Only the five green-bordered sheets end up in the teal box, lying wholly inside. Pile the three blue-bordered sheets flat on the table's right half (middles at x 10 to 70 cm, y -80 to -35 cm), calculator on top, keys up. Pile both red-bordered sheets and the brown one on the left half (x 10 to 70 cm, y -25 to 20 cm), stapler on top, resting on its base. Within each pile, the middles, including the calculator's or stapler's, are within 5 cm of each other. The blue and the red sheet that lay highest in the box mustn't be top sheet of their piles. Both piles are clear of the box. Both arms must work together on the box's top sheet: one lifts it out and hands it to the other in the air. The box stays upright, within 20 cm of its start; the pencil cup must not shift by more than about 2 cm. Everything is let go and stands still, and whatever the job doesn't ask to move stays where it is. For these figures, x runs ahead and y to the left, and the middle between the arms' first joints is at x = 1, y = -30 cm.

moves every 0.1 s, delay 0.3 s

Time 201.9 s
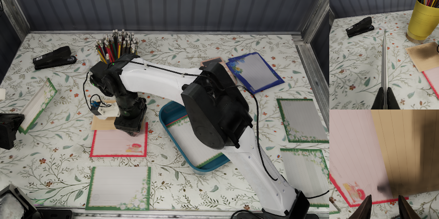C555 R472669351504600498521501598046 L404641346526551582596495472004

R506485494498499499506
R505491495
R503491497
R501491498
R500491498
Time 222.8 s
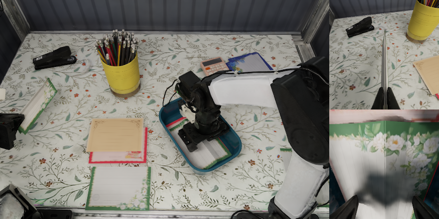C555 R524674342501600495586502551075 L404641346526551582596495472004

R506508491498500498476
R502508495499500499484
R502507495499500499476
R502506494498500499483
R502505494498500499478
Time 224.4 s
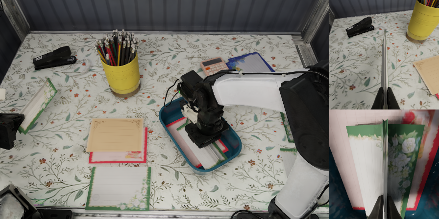C555 R525670341501600493586502551006 L404641346526551582596495472004

R504451492
R505470491
R506484490
R504487494
R501488497
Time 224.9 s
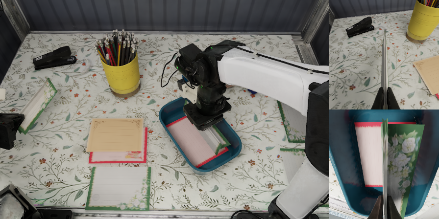C555 R524653343500600495586502551006 L404641346526551582596495472004

R500487499503500502495
R499488500503500502495
R499490501503500502495
R499495501
hold
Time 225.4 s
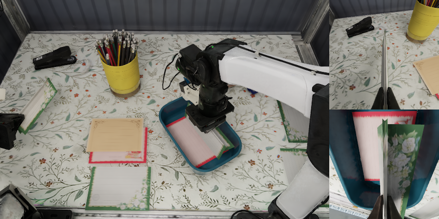C555 R525650340502600493586502551006 L404641346526551582596495472004

hold
hold
R510488509
R520475517
R530477525
R537488527
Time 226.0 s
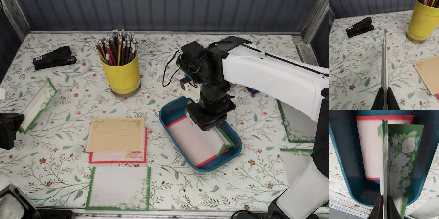C555 R525649341501600495586502551006 L404641346526551582596495472004

R538500521497496498495
R536504522496495498495
R534505525497495499495
R533507526497495499495
R534510526497495499495
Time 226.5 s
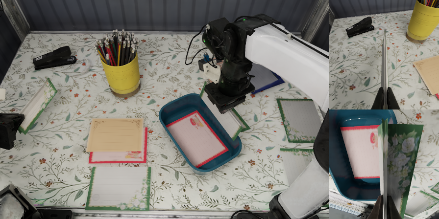C555 R537641351499600498588502547006 L404641346526551582596495472004

R533511527497494500495
R532512527497494500495
R528523524497495500495
R524532521498495500495
R518535516498495500495
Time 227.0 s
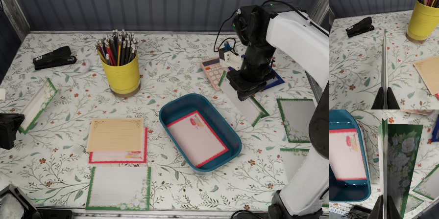C555 R551642361500600497588501547006 L404641346526551582596495472004

R511543511498496501495
R505550506498496501495
R502546504498497501495
R501545505
R501543506
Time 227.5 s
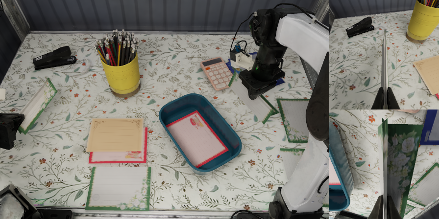C555 R560650366501600495587502549006 L404641346526551582596495472004

R501539504
R501534502
R501524503
R501517502
R502514499499499500540
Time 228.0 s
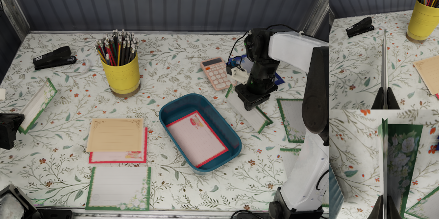C555 R560663367501600494586502550006 L404641346526551582596495472004

R502514497497499500540
R502514496497499500540
R502513496497499501522
R502512496497499500516
R501508497498499500505
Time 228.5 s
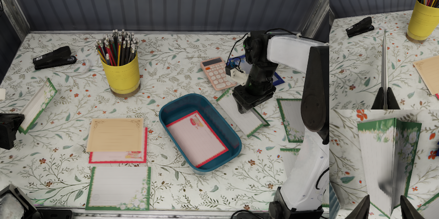C555 R560665368501600497586501550047 L404641346526551582596495472004

R500503499
hold
hold
R500493499500501501521
R500487499500501501521
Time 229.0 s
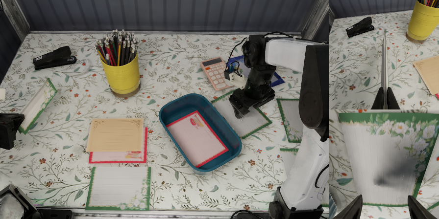C555 R560669367501600495586502552065 L404641346526551582596495472004

R500466500500500501514
R499445501
R498449503
R498463498
R499480491
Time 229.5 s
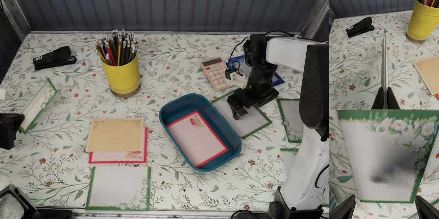C555 R560666367501600493586503551088 L404641346526551582596495472004

R499488492
R498489496
R498489500
R498490502
R498493503
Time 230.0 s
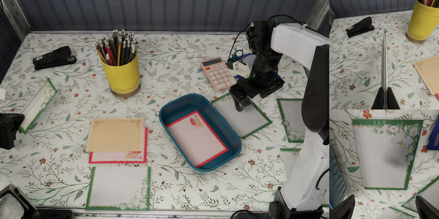C555 R561658367501600493586503552088 L404641346526551582596495472004

R499497502
hold
hold
hold
hold
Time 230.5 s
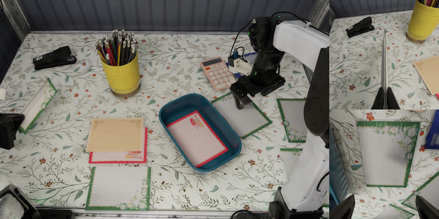C555 R560655367500600495586503551088 L404641346526551582596495472004

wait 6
R487501493
R475501485
R465502477
R461502471
R463503471499503499500
R465504472499504499500
R465504472499505499500
R465504472499505499500
R468504474500505499500
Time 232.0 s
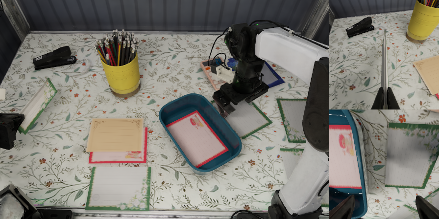C555 R546654359500600495584503554088 L404641346526551582596495472004

R479504480500505499500
R484504483500505499500
R486504486500504499500
R485504485500503499500
R487505486
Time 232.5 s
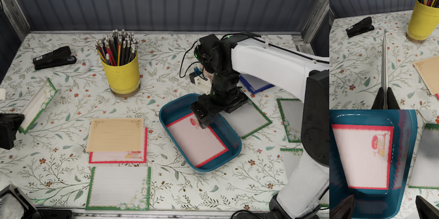C555 R532654351500600495584503554088 L404641346526551582596495472004

R491504488499503498500
R494504490499503498500
R494504491
R495504492
R494504492
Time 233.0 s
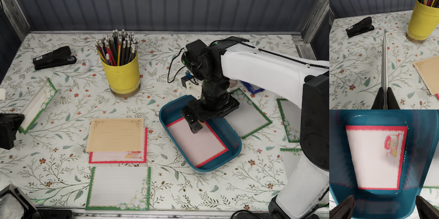C555 R526654347500600495585503552088 L404641346526551582596495472004

R495504492
R497504494
R500504496
R501504497
R501504497
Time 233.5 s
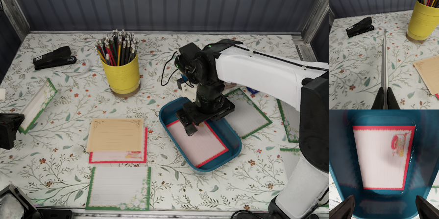C555 R523654345500600495586503552088 L404641346526551582596495472004

R501504497
R501504497
R502504498
R502504498
R502504498
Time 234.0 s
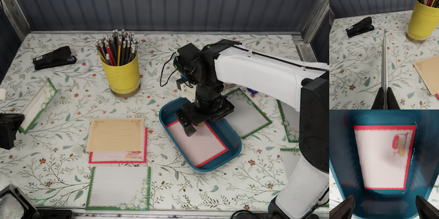C555 R522654345500600495586503551088 L404641346526551582596495472004

R502504498
R502503499
R502502500
hold
hold
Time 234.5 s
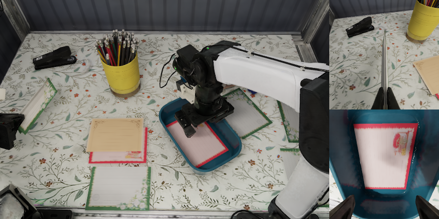C555 R522655344500600494586503551088 L404641346526551582596495472004

R494515499498500503486
R488529498496501506486
R486530498496501506492
R487534501498501506500
R488534504501501506500
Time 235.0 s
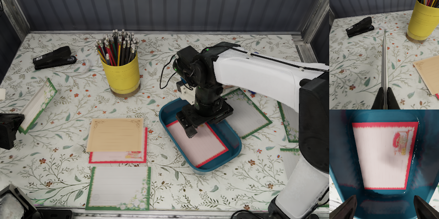C555 R523657344501600494586502551079 L404641346526551582596495472004

R490534504501501505500
R491525505501501505500
R491514506502501505500
R491506506502501505500
R493504504501500504500
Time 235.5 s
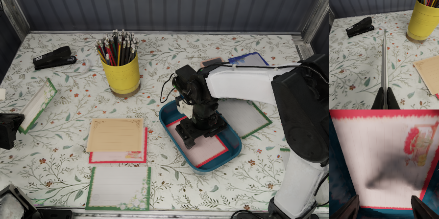C555 R522671342500599490587506550075 L404641346526551582596495472004

R496509497497500502500
R499513491495500501500
R500515489493500501500
R501513490494501500507
R503513490495501499507
